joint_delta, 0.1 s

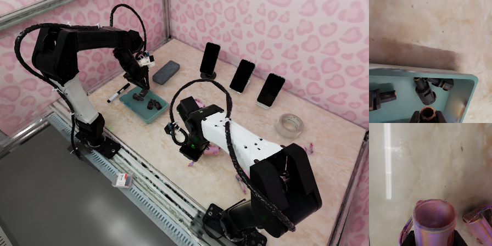R joints 60 82 56 -56 -3 -30, 128 -71 83, 3 15 -99, 100 0 3, 31. L joints 6 90 64 -60 25 1, 289 267 96, 10 -40 -91, 6 -91 41, 13. Camera -169 -224 733, 49 31 -81, 53 -84 0

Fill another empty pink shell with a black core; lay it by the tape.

R466448475544477543469 L434444494541496415487
